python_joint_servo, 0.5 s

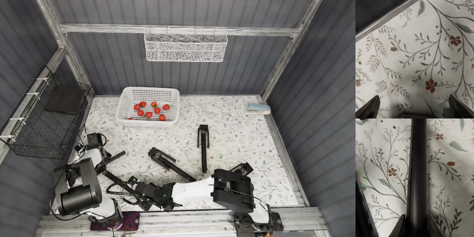R joints 80 124 76 -3 8 21, 102 214 19, 22 59 -77, 86 -50 -13, 26. L joints 20 87 37 -21 -21 -36, 248 459 26, 16 44 -88, 87 -49 -9, 91. Camera -122 60 912, 60 -2 -80, 0 -100 2
right.servo_j([1.404, 2.162, 1.333, -0.055, 0.138, 0.364])
right.gripper.move(0.026)
left.servo_j([0.343, 1.511, 0.652, -0.370, -0.373, -0.623])
left.gripper.move(0.091)

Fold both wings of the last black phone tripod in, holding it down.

right.gripper.move(0.017)
left.servo_j([0.316, 1.430, 0.646, -0.606, -0.209, -0.705])
left.gripper.move(0.092)
